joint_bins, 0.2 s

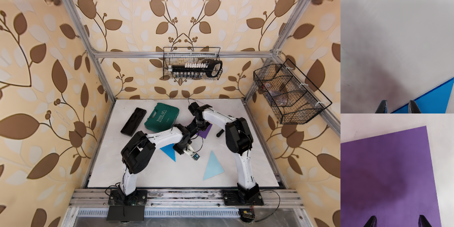R joints 27 128 102 -58 17 69, 427 -139 48, 22 -22 -95, -67 -74 1, 46. L joints -50 112 82 -52 -1 83, 255 3 62, 9 -8 -99, -72 68 -13, 22. Camera -120 70 883, 63 1 -78, 0 -100 -1

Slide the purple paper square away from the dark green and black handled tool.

120 136 141 129 126 105 126 128 128 128 128 128 128 61
